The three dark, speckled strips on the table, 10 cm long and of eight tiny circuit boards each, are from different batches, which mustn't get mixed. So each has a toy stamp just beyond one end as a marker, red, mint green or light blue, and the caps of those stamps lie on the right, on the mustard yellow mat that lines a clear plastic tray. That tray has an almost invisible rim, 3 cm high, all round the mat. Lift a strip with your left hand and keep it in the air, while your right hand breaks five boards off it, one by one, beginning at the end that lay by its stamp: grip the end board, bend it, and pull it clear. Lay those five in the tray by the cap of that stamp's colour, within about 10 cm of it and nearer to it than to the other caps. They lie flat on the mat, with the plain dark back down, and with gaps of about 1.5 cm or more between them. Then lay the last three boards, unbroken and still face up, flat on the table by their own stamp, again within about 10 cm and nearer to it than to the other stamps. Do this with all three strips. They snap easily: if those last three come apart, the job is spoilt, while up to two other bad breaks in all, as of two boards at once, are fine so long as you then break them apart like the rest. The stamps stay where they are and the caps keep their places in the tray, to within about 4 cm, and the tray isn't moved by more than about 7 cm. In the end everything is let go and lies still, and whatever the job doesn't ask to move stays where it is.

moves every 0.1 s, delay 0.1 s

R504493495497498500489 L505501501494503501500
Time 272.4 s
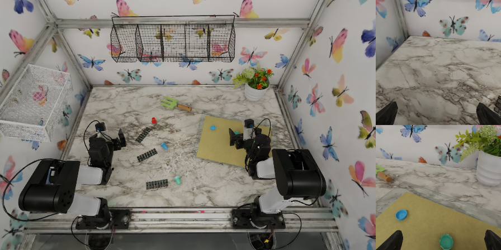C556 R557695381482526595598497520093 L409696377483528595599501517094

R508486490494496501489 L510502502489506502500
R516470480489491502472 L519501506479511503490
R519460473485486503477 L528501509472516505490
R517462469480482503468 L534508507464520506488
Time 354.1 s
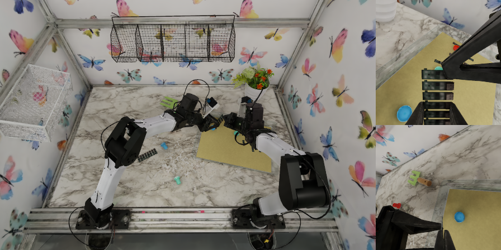C556 R539685389457553573581558505001 L532695386587547513528474408031

R499500499487513519500
R499500499482519528500
R499500499480522533500
R503491507488521528500
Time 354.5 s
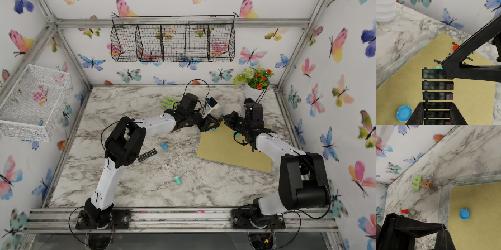C556 R540685389458553573570571489001 L532695386587547513528474408031

R508483515497520521500
R521493511500519515500
R534502508501519512500
R539527486491517510500
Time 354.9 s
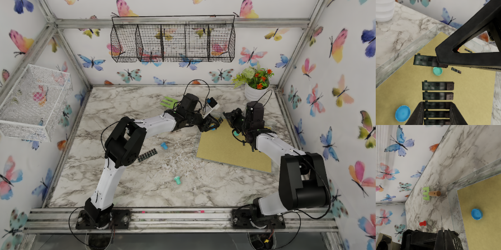C556 R542683392461549578549583472001 L532695385587547512527473408031

R542545468482517510500 L499501502
R534551458478514509500 L499501502
R529551454477511509500
R519546464482507508500
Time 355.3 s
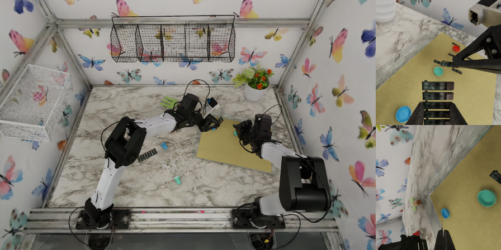C556 R555698382471560574534579449001 L533695385587547513528474408031

R512543472486504506500
R504533484492501504500
R501524494497499502500
R500510500
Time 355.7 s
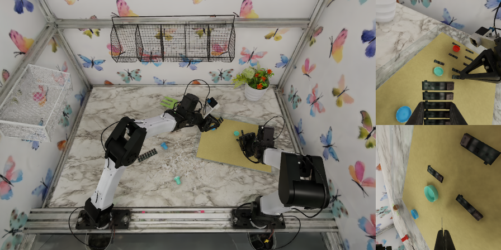C556 R559712373471570565525571435001 L533695385587547513528474408031

R500501503503499500500
R500498502
hold
hold
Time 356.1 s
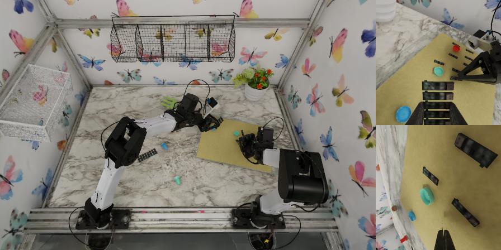C556 R559714374471569566525572436001 L533695385587547513528474408031

hold
hold
R501501498500499500514
R501500498500499500512
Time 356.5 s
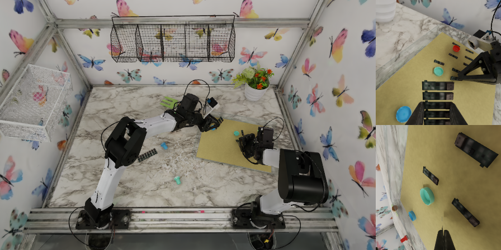C556 R559714374471569567525573436002 L533695385587547513528474408031

R504494492501498499511
R506488485502498498500
R499478489506491492507
R489471498511484486506
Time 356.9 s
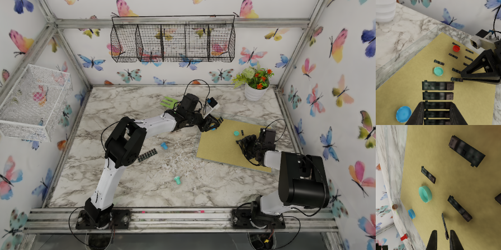C556 R561712371471568567526573437016 L533695385587547513528474408031

R481468506514478481510
R478465510516475478507
R478455516520474476510
R478448520524474475507
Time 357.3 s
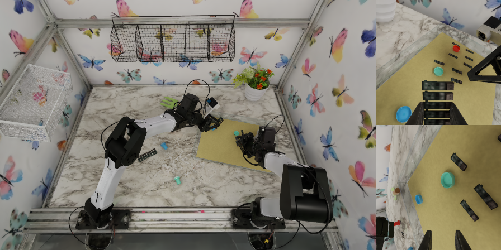C556 R555704372467564569548574454028 L533695385587547513528474408031

R477445521525474474510
R477445520526474474507
R478446518525475474509
R478447516525476475506
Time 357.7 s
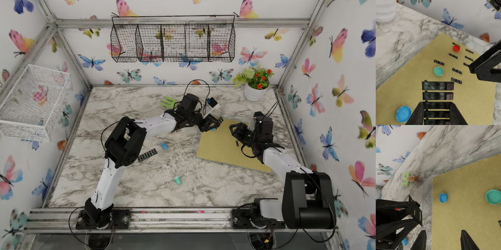C556 R548690378461556574573567487040 L533695385587547513528474408031

R479450513522479478507
R480453511521481481500
R481471515514487487500
R480488521509492492500
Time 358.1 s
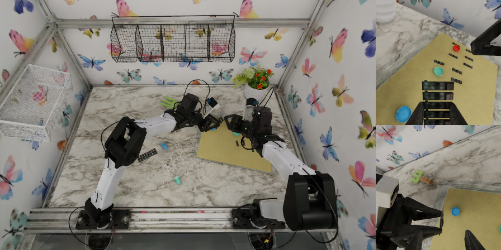C556 R542678383457549576585551515048 L533695385587547513528474408031

R481498528506495496500
R484499533506498498500
R494509518501501498500
R501520502497503498500
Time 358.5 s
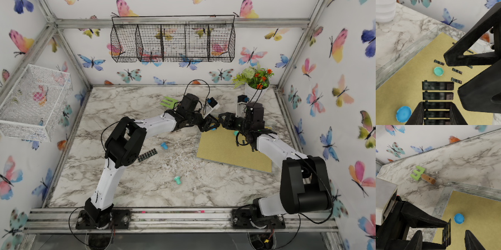C556 R537683388454551573586547521048 L533695385587547513528474408031

R502515496497503498500
R501511496498502499500
R500502500
R499499501
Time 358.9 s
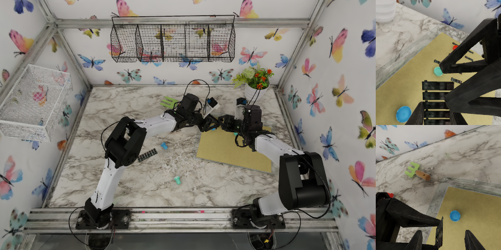C556 R538687388456554572587547518048 L533695385587547513528474408031

R499499501
hold
R499499501
hold
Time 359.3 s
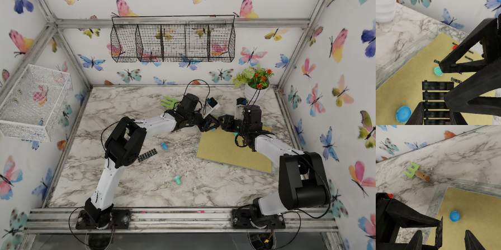C556 R538687388456554572587546518048 L533695385587547513528474408031

hold
hold
hold
R500500500495506508461
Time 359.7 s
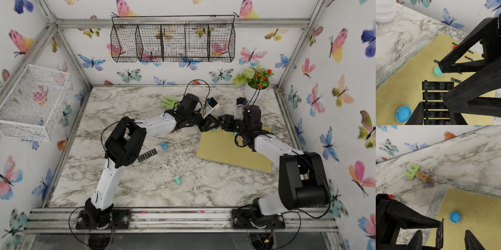C556 R538687388457553573587546518048 L533695385587547513528474408031

R500500500490511516461
R500500500491510514471
R500500500494507510491
R500500500497504505500
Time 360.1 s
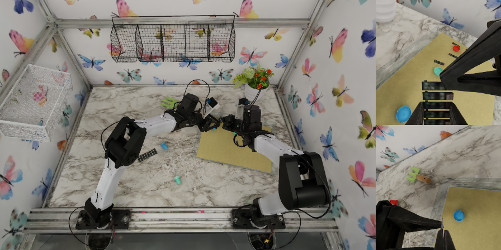C556 R538687388457553573583556508001 L533695385587547513528474408031

R499500500498502503500
hold
R499499500493507511500
R499499500488513520500
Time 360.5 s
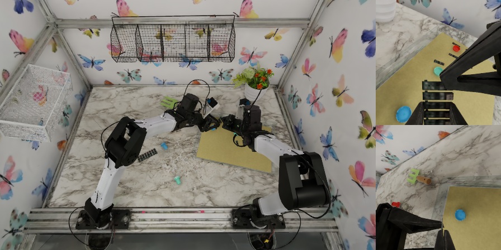C556 R538687388457553573581559504001 L533695385587547513528474408031

R499499500483519528500
R499499500480522533500
R504491507488522528500
R508483515497521521500
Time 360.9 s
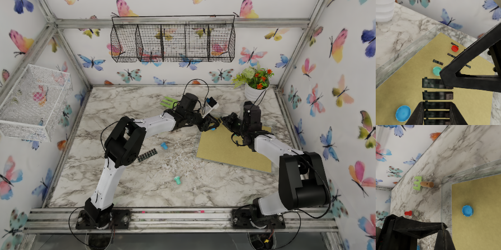C556 R538687389458553574564575483001 L532695385588547512527473408031

R519492516500519515500 L502498500
R530500517501519512500 L501497500
R532526507490518511500 L499497501
R531548497479518510500 L498498502
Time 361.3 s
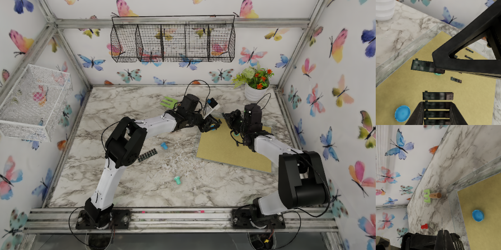C556 R542686392463548579546584470001 L533695385587547513528474408031

R523557490474515510500 L498498501
R518561485473513509500
R515557486478510507500
R512550488484507505499
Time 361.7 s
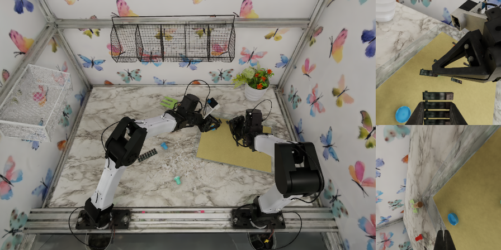C556 R548702390469562572531578446002 L533695385587547513528474408031

R508536493491504502499
R506522498496502501499
R505507502
R505501503
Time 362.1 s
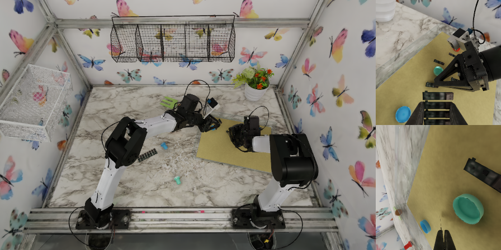C556 R549714387470570565526572435002 L533695385587547513528474408031

R505500502
R506501501
R506502500
R506502500
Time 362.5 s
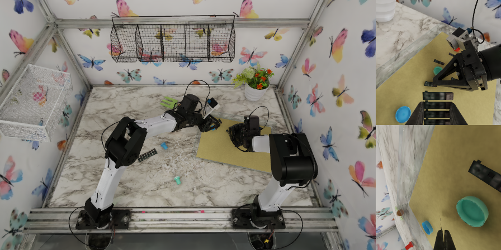C556 R550714388470569566526573436002 L533695385587547513528474408031

R504502500
R501502499
R500502499
hold
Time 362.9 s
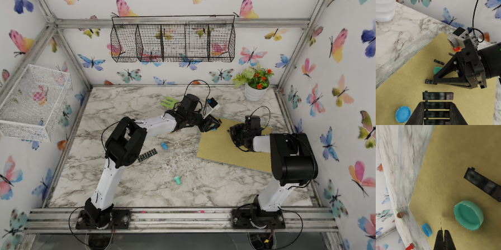C556 R551714388471569566525573436002 L533695385587547513528474408031

hold
hold
hold
hold
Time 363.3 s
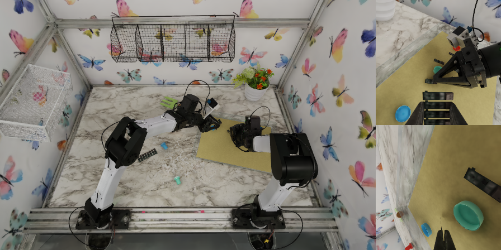C556 R551714388470569566526573436002 L533696385587547513528474408031

R500500499500500500514
R500500498500501500511
R504494491501500500510
R507488484502499499500
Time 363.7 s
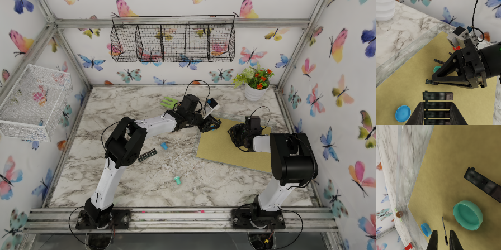C556 R551714387470569566526572436013 L533696385587547513528474408031

R506474487509491495507
R503461496517484492506
R499455502522477489509
R496456501524473487506
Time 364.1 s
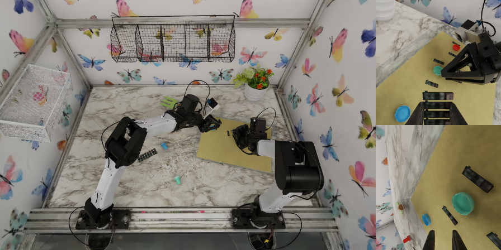C556 R553708384468565569534576444021 L533696385587547513528474408031

R490453500525471482509
R485448499527470479506
R478445498527471475510
R475442498527473472507
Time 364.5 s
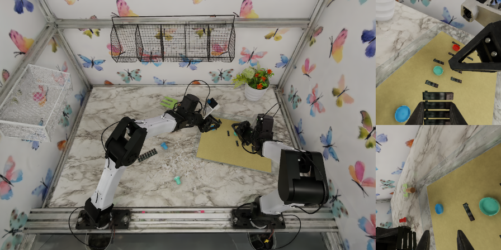C556 R552697384460556572557577472032 L533695385587547513528474408031

R474442499526476471509
R473444497525478471506
R479452497522483474506
R484457497519486477500
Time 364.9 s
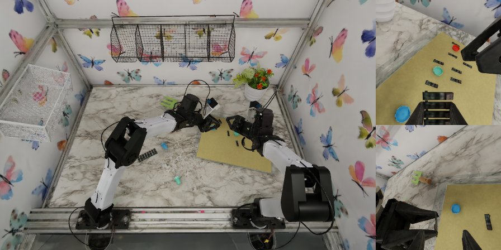C556 R544682383455549574579561507043 L533695385587547513528474408031

R486475508513492485500
R485489519508495491500
R484497528506498496500
R484496535506500498500
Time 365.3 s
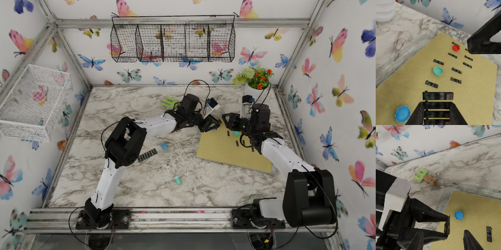C556 R539679385454550574585548521045 L533695385587547513528474408031

R492506519503502499500
R500517502499504499500
R503513495499504499500
R501509495498503500500
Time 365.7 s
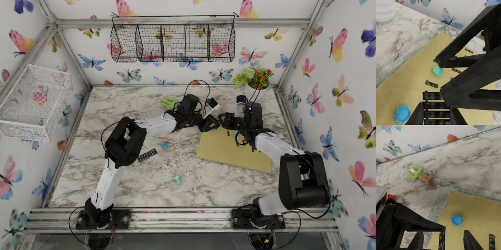C556 R538686388455553572587546519045 L533695385587547513528474408031

R499497501
R498492503
R498492503
R498492503
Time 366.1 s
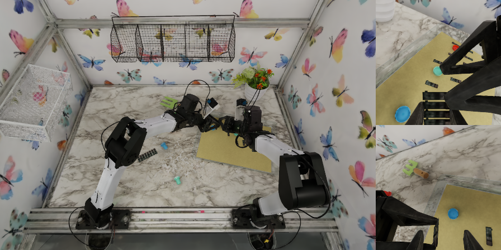C556 R538689387457555571587546518045 L533695385587547513528474408031

R498492503
R498492503
R499492503
R499492503
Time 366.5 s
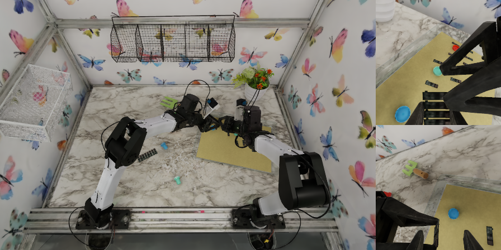C556 R538689387457556571587546516045 L533695385587547513528474408031

R499493503
R499493503
R500494502
R500496501
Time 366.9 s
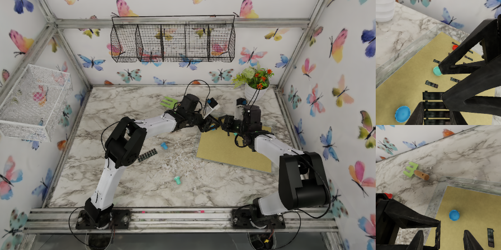C556 R538688388457554572587546517045 L533695385587547513528474408031

R500498500
hold
hold
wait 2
R497505496500500500487
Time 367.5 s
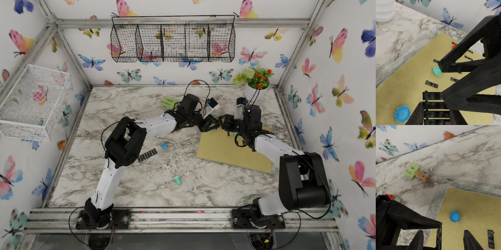C556 R538687388457554573587546517045 L533695385587547513528474408031

R494510493500500500487
R494511493500500500483
R498513493498500500489
R501512494498501500494
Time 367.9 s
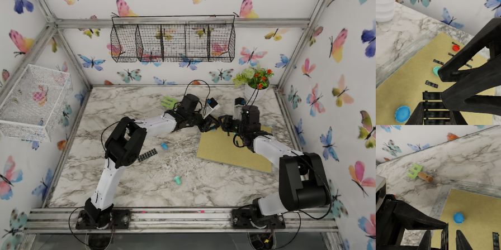C556 R536686388456552573587546519026 L533695385587547513528474408031

R502511495
R502512495
R502512494497501499500
R502511495497500499500
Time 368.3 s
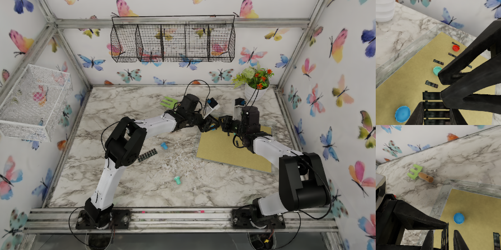C556 R536687387456552574587546519023 L533695385587547513528474408031

R501507497
R501504498
R501504498
R501504499
R501503499
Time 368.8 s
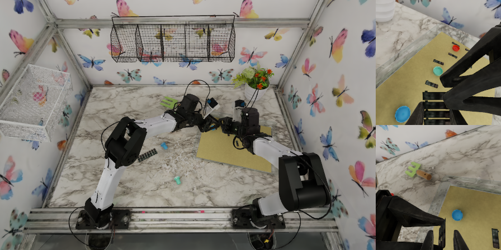C556 R536689387457553573587546518023 L533695385587547513528474408031

hold
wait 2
R500502499494506508500
R500503500489511516500
R500503500490510515492
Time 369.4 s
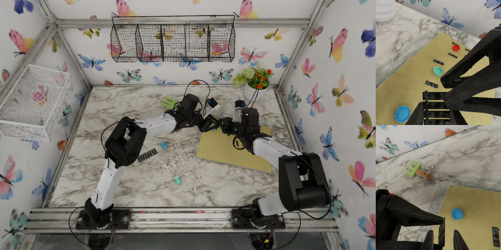C556 R536689386457553573586549515023 L533695385587547513528474408031

R501502500493507510492
R500502500496504506495
R500502500497502503500
R499502500
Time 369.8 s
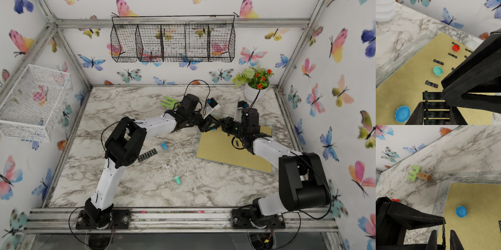C556 R536689386457553573581558506015 L533695385587547513528474408031

R500502500
R500501500499501501486
R500501501500500500486
hold
